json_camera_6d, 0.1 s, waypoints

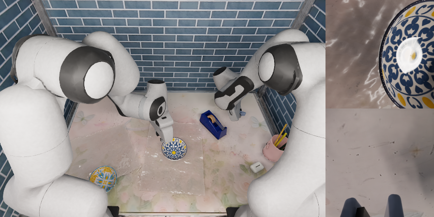R 412 23 1022, 52 70 49, 34 -70 63, 30. L -13 134 909, 5 86 51, 43 45 -79, 37. Camera 863, 0 -66 -76
{"right": {"position": [0.412, 0.023, 1.022], "rotation": [-0.781, 0.163, 0.603, 0.342, -0.697, 0.630], "gripper": 0.030}, "left": {"position": [-0.013, 0.134, 0.909], "rotation": [0.902, -0.259, 0.346, 0.429, 0.447, -0.785], "gripper": 0.037}}

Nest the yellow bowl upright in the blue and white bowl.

{"right": {"position": [0.402, -0.010, 1.076], "rotation": [-0.811, 0.248, 0.529, 0.212, -0.719, 0.662], "gripper": 0.022}, "left": {"position": [-0.062, 0.142, 0.888], "rotation": [0.928, -0.126, 0.351, 0.368, 0.460, -0.808], "gripper": 0.040}}
